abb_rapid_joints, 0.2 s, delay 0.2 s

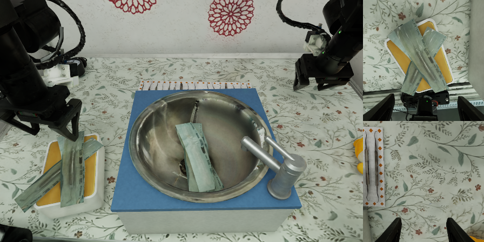R joints 0 105 85 -53 -1 0, 417 -308 120, 33 -1 -94, -1 -100 1, 59. L joints -10 77 72 -86 0 0, 200 269 175, -1 0 -100, -18 -98 1, 79. Camera -71 13 486, 70 3 -72, 3 -100 -2
T_ROB_R: MoveAbsJ [-0.5,105.2,85.2,-53.2,-1.1,-0.3], vmax, fine, tool0;
T_ROB_R: g_MoveTo 59.4;
T_ROB_L: MoveAbsJ [-9.7,77.0,71.8,-86.2,0.5,-0.1], vmax, fine, tool0;
T_ROB_L: g_MoveTo 79.4;

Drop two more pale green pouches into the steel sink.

T_ROB_R: g_MoveTo 60.3;
T_ROB_L: MoveAbsJ [-8.1,76.4,63.2,-77.7,0.3,3.1], vmax, fine, tool0;
T_ROB_L: g_MoveTo 80.2;
